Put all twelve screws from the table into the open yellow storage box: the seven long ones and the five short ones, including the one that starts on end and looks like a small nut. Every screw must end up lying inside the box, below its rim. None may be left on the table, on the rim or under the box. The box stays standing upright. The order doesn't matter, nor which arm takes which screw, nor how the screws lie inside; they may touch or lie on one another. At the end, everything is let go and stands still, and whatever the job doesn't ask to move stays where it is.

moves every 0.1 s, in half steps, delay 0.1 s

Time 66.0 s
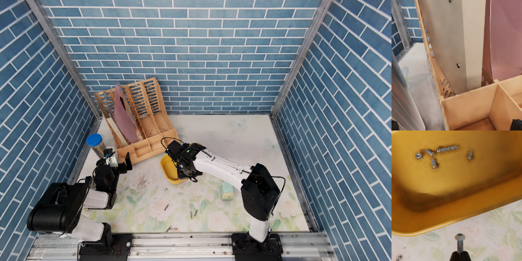C551 R494695349497597525599499517004 L406694373488520597599502512093

R493532564
R492540560
R492548560500494500500
R486558575501494502500
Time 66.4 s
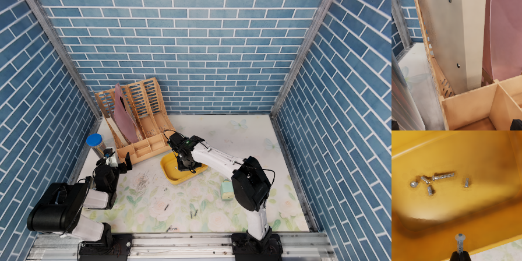C551 R493699359497597524599498517004 L406694373488520597599502512093

R492550560
R493556556
R488562553
R484576563501494502500
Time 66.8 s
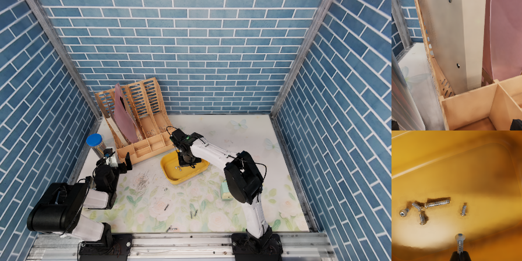C551 R494705368498597524598498518004 L406694373488520597599502512093

R488566547
R494566543 L506480484487506499460
R492564540 L510460470476514496460
R489552534 L528448451470518496460
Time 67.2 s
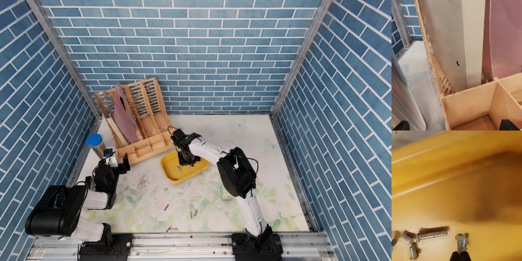C551 R493714374498597523598498520004 L406692372488521597599502511065

R492546523 L541472441462518496468
R495532512 L552524427446520499477
R498504507503498503527 L561556421437520499493
R502484501503498503527 L562552416440518500500
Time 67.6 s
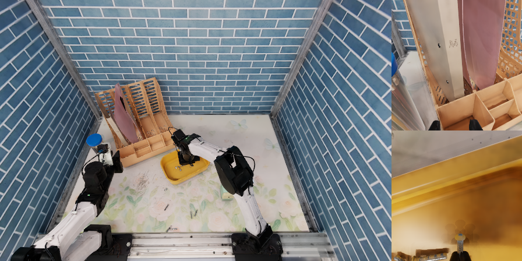C551 R492718377497597524598498520009 L411678365497526597600501503023

R507468496503498503515 L563542416446516501500
R507470496 L536536438459506501500
R522454483505498503500 L531536439463502502500
R537448471 L532530437466502503500
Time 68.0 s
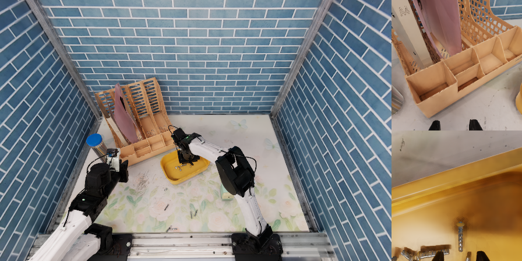C551 R492714377495596526598499521030 L422680355508544589600501491023

R553444458502498501500 L548522428466506503500
R540456472 L529510448476502503500
R543466469502498501500 L523510450476498505500
R547474462502498499500 L527516447476498505500
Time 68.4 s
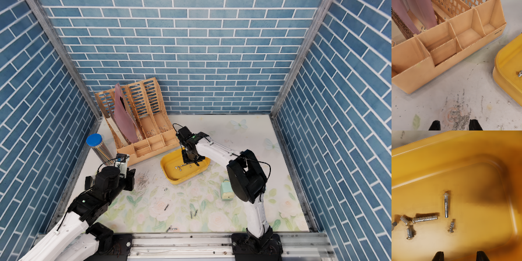C551 R498705372494596528598500522030 L431683346514556582599500483023

R561476450 L546520435473504506500
R543476467 L524516454479498506500
R543474469505498503500 L519518457479496508500
R551480461 L523522456477496508500
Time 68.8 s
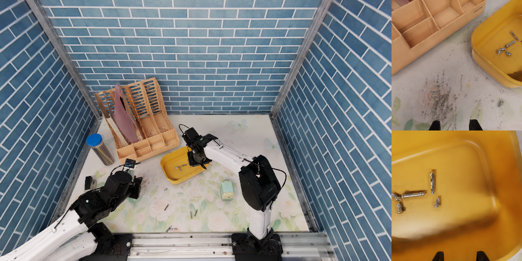C551 R505700366494596529597500523030 L440686338518565573597499476023

R564482447502498499500 L544524444476502509500
R542482465 L526516459481498505500
R542482465504498501500 L521520463483496507500
R549490459502496499500 L525524462481496507500
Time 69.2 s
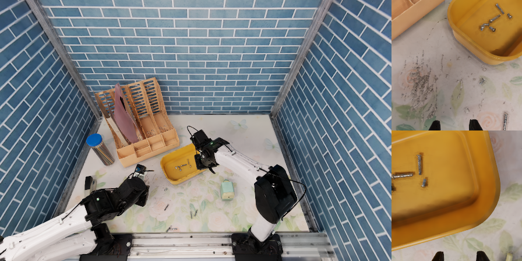C551 R513695360493595531597500523030 L448690330520575564596500471023

R564492447502496499500 L545528452479502508500
R547490462 L530520467485500506500
R545488462 L525526472483498507500
R546494458500496500500 L531532469483502507500
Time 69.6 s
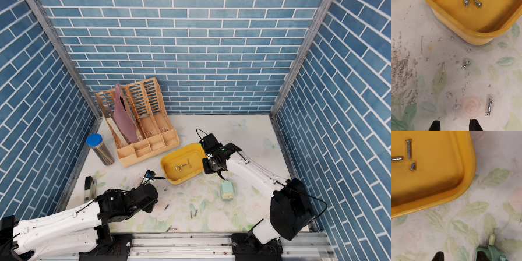C551 R521691354492594534597500524030 L455695324519581555594501467023

R561498443499498498500 L547542460477506508500
R546500456 L537532469483506505500
R546496456500496500500 L531532479480506504500
R553500454 L533532484480506502500
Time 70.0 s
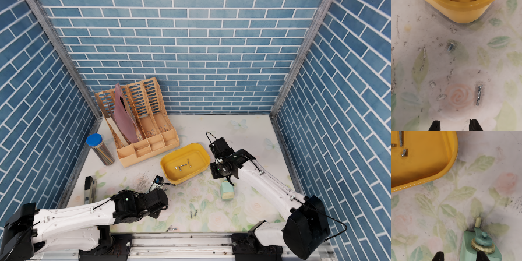C551 R528688347491593536597500525030 L460703319516587546593503463023

R563502443498496499500 L536544481477510507500
R564496438 L531542485476514509500
R557498443500494500500 L522530490477514507500
R550506449498494499500 L517518495481514505500
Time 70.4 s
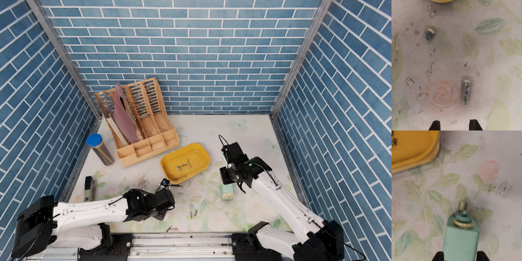C551 R538684340491592539597499524030 L464710316514593535591502459023

R541510455496494499500 L512516497483512505500
R526514466493494498500 L505512496487510506500
R519516472494494500500 L501508498489508505500
R516516475494494500500 L501504498493508504500
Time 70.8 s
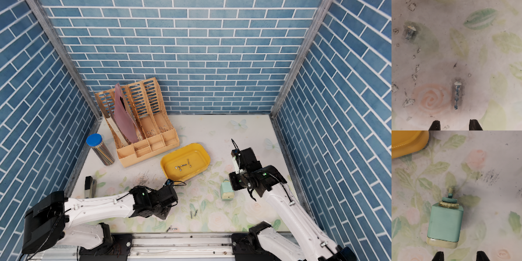C551 R545682335491591541597499525030 L466713316514595527589500455023

R516516477496496501500 L500502500493506504500
R513512480 L498504501493504506500
R512514482496496501500 L498504501493504506500
R512514482496496501500 L496504501495504505500
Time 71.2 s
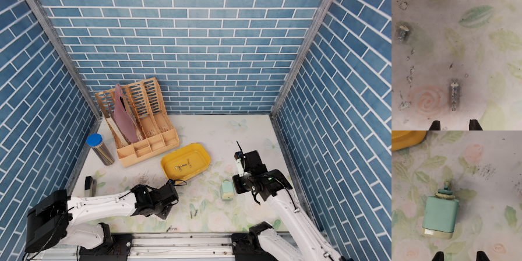C551 R548682332490591541597499526030 L467714316514596524588499453023

R510516483496496501500 L496502499495504505500
R506516486496496501500 L496502501495502505500
R501516489494496502500 L496502499495502505500
R500518494494496502500 L494500500
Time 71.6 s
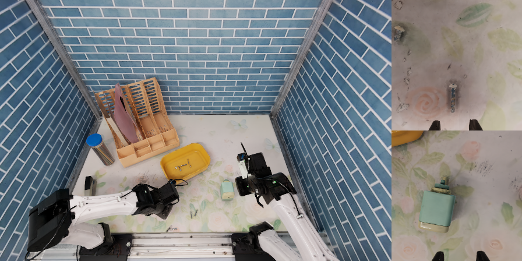C551 R550681330490590541596499526030 L467714316514596523587499451023

R497518497494498502500 L494498500
R497516497 L494498500
R497516497 L494498500
R497516497 L491502498
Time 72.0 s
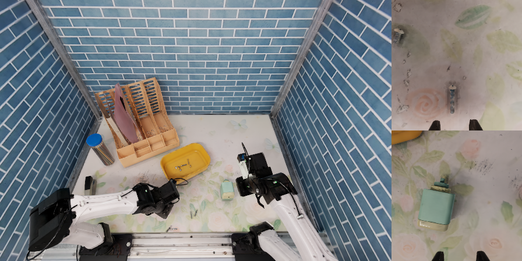C551 R550681330490591541596499527030 L468714316514597522587499451023

R496514499 L491502498
R496508501 L495502497
R499502504
R499500504
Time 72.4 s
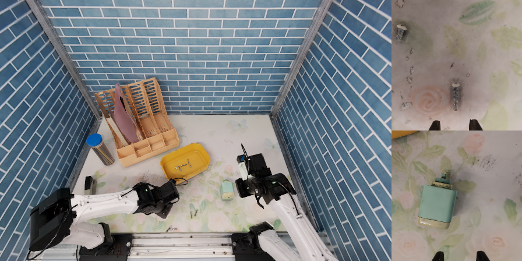C551 R550683329489592539596500528030 L466714316512597521587500451023

R499500504
R499498504
hold
hold
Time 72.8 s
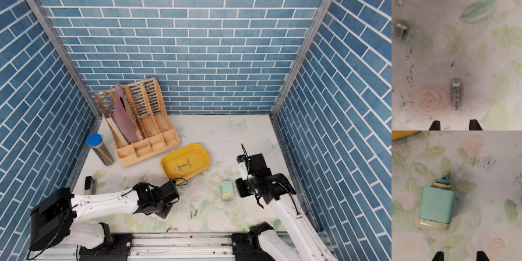C551 R550683329489591539596500527030 L466714316512597521587500451023

hold
hold
L505510509
L509522516502502499500
L511526516
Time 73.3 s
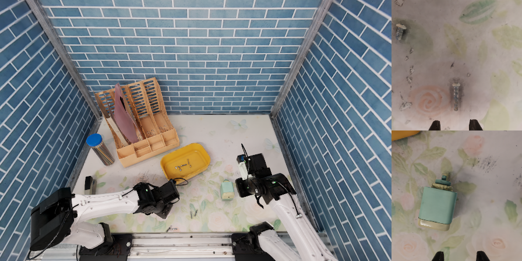C551 R550683329489591539596500527030 L467715316511597521587500451023

L508524514
L505518511
L500520508
L495522505
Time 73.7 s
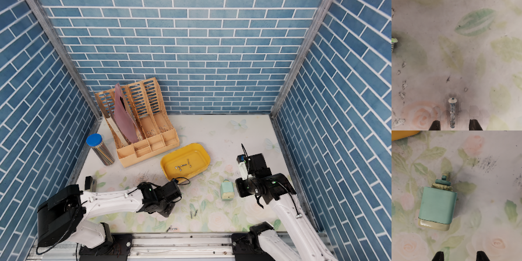C551 R550683329489591539596500527030 L469717318513597522587500450023

L492524502
L492524500
L492524500
L489526499
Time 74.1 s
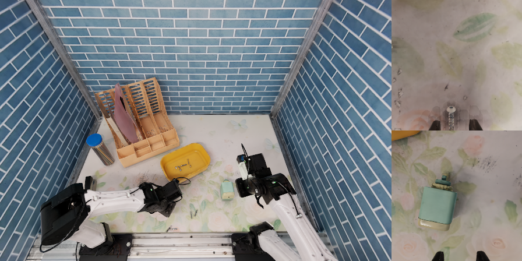C551 R550683329489591539596500527030 L469719319513597522587500450023

L487526497
L484524496
L484524496
L487520497
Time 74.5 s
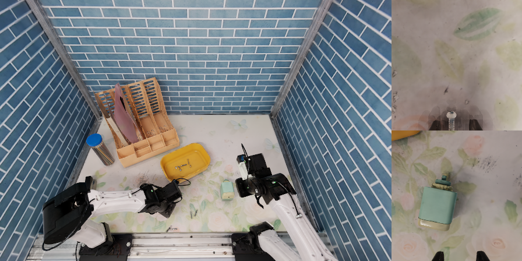C551 R550683329489591539596500527030 L469721319513597522587500450023

L487518497
L487516497
L487516497
L486516496
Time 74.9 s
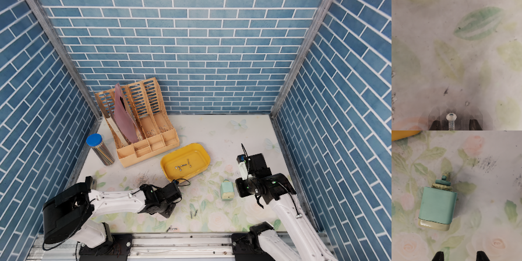C551 R549683329489591539596500527030 L469722319513597522587500450023

L486516496
L486516496
L486516496
L486516496
L486516496
L486512496497500503483
L486508496497500503483
L491492498497500503493
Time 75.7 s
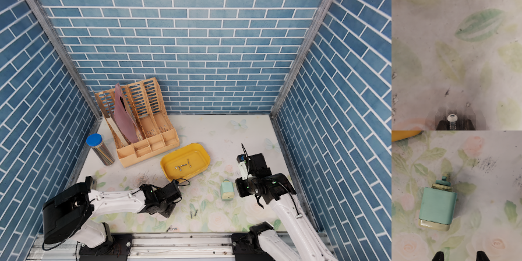C551 R549683329489591540596500527030 L469722319513596523587500450008

L496478499
L497444503
L502412506
L507378517
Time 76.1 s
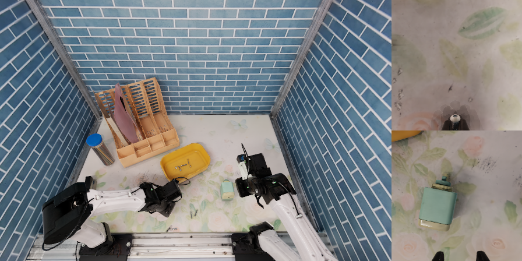C551 R549683329489591540596500527030 L469719320512597521587500450004

L502364522
L489408513
L479456498496500507500
L470494483493502510500
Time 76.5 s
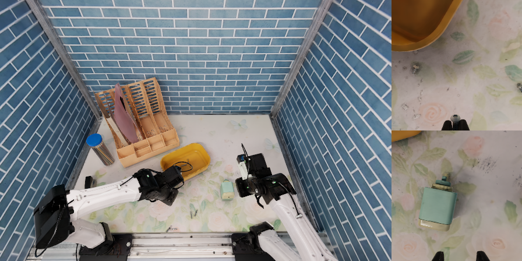C551 R549683329489591540596500527030 L473700325516596524587497451004

L477500486494502508500
L487496491
L490494494
L493494498
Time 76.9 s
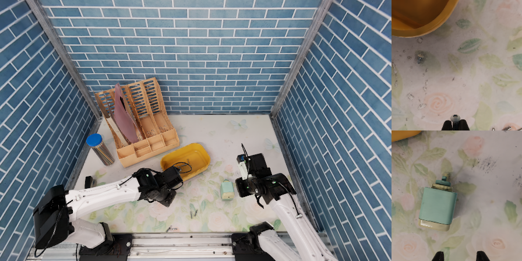C551 R549683329489591540596500527030 L471701323512597521587500450004

L498494499
hold
hold
hold
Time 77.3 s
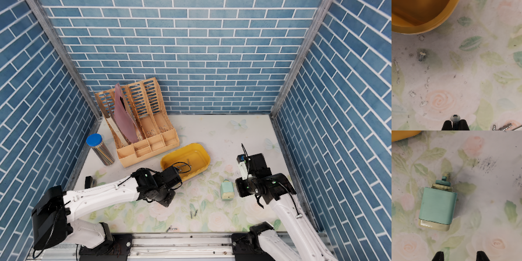C551 R549683329489591540596500527030 L470700323512597521587500450004

hold
L508492529502502499500
L516486556502506499500
L518486557502506499500
L524492564500510500500
L525500566499512502500
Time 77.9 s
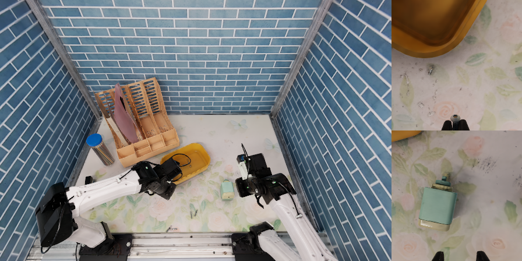C551 R549683329489591540596500527030 L471698330513597522587500450004

L528498584499512502500
L529506589498512501500
L530512585498514501500
L530520583498514501500
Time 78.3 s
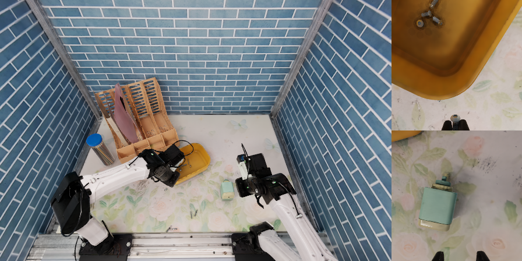C551 R549683329489591540596500527030 L474697343513597521585500447004

L531532581500514500500
L530542579500514500500
L530548579500512500500
L531558574501512498500
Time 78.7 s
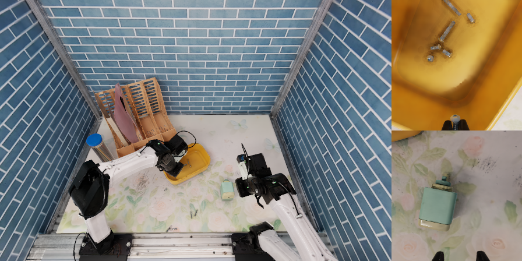C551 R549683329489591540596500527030 L477702355513597519582500443004

L530566570501512498500
L529572565503512497500
L527574559503512495500
L527574553503514495500
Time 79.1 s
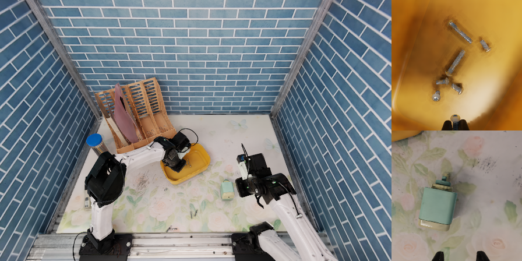C551 R549683329489591540596500527030 L479712365513598518580500440004

L523552539505510495500
L520534528505508495500
L513490509507508494519
L503462495506510492519
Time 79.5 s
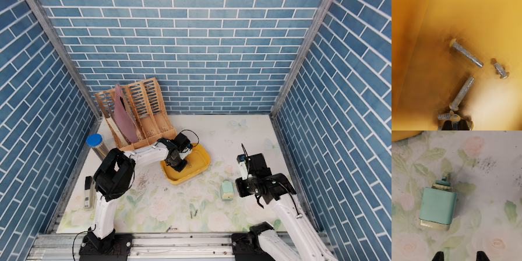C551 R549683329489591540596500527030 L481719369514597518577500436007

L486432473504514493511
L472406454506514492500
L457402437506516492500
L450416425503516495500
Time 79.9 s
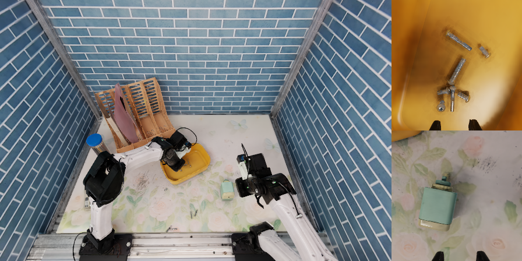C551 R549683329489591540596500527030 L479708365519596520573500432022

L444448420499514498500
L447472422498514499500
L453490430498512499500
L459512435499512498500
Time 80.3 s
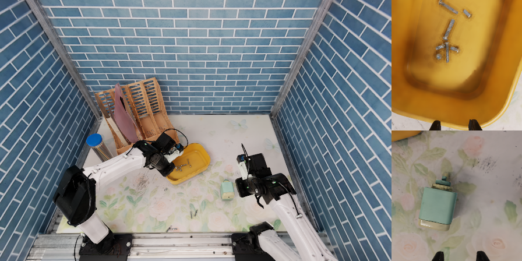C551 R549683329489591540596500527030 L470697353522595522569500427022

L463528436501512496500
L472536444501510496500
L489540462502510493500
L505540482506510490500
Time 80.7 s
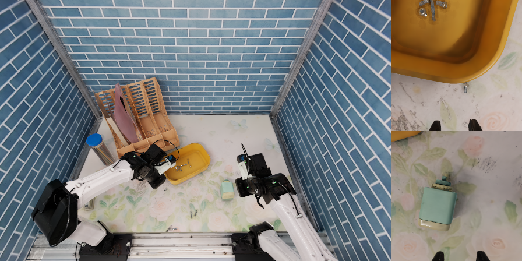C551 R549683329489591539596500527030 L461701342522596519565500424022

L512542490506510490500
L513534494506510490500
L519524501507510490500
L520518505509510489500
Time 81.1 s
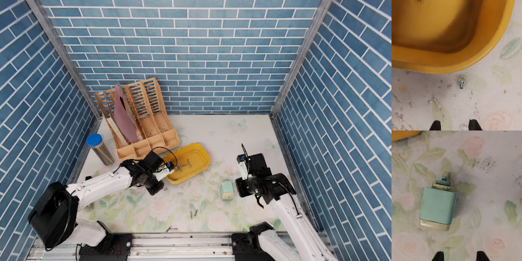C551 R549683329489591539596500527030 L460708338524596518563499422022

L520516505507508490500
L518516503506508492500
L518514503506508492500
L517518501504508493500
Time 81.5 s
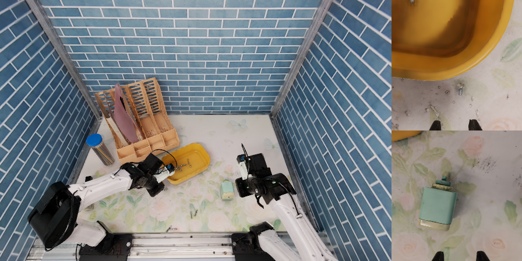C551 R549683329489591539596500527030 L461711338526594520561500420022

L515520500502508493500
L515516500502506493500
L513512501501506496500
L512510499
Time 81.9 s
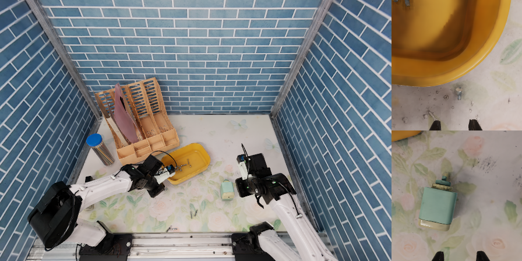C551 R549683329489591539596500527030 L461712338528594521559500419022

L512510499
L510510499
L510510499
L508508498
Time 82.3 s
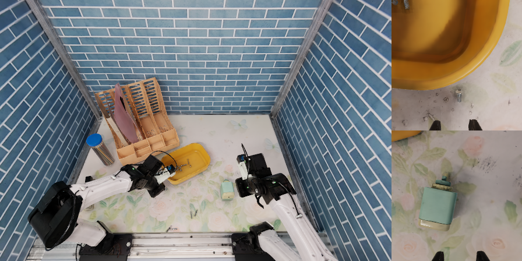C551 R549683329489591539596500527030 L462713339529593521558500419022

L505506496
L503504497
L503502497
hold
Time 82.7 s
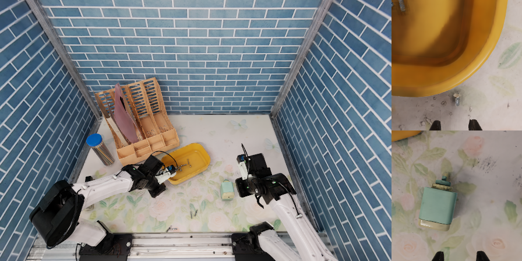C551 R549683329489591539596500527030 L462713339530593520558499418022

hold
hold
hold
L503516503500494500500
L508530506500488500500
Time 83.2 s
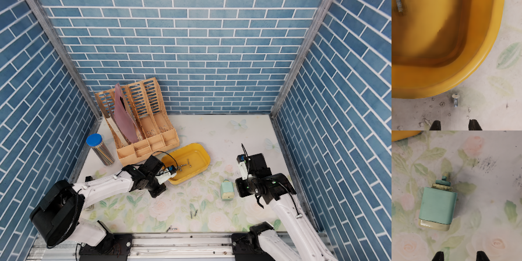C551 R549683329489591539596500527030 L463714338530593520557499418022

L510538507500490500500
L510532514502490499500
L509520518506492498500
L508514521506492498500
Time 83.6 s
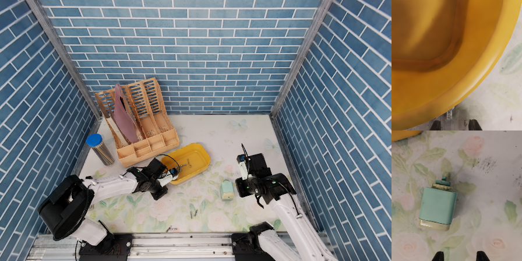C551 R549683329489591539596500527030 L464720338529594518558497419022

L504512515506494500500
L502514514504494501500
L498512509504494501500
L496512507504494501500
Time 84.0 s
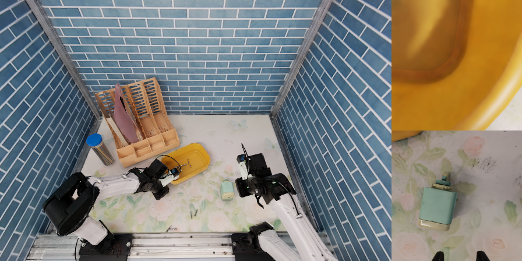C551 R549683329489591539596500527030 L466722339530593520559498419022

L493512504502494501500
L492512500499494504500
L489512499497494505500
L489512497498494507500
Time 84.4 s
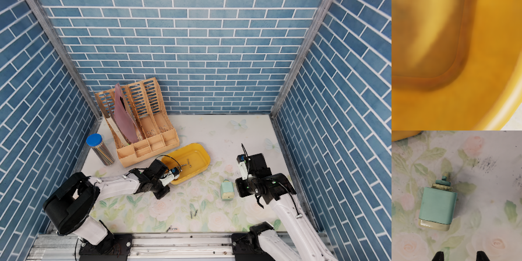C551 R549683329489591539596500527030 L466722340532592522559498419022

L489512497498496507484
L489512497498496507484
L488494493495496505493
L485478492495498505500
